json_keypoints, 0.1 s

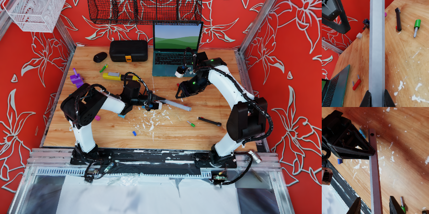R 276 -124 159, -6 54 -84, 48 -72 -50, 36. L 288 -41 81, 14 -95 -29, -73 10 -68, 19. Camera -154 -33 869, 46 0 -89, 2 -100 1
{"right": {"points": [282.4, -189.0, 259.1, 262.1, -103.7, 172.6, 289.0, -143.8, 144.7]}, "left": {"points": [271.0, 72.5, 115.8, 274.0, -38.9, 67.4, 302.1, -42.9, 93.8]}}

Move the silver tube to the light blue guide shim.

{"right": {"points": [282.1, -182.2, 249.6, 256.2, -95.6, 166.1, 281.7, -133.7, 136.5]}, "left": {"points": [274.7, 76.1, 120.2, 279.6, -37.3, 78.0, 302.6, -40.3, 101.6]}}
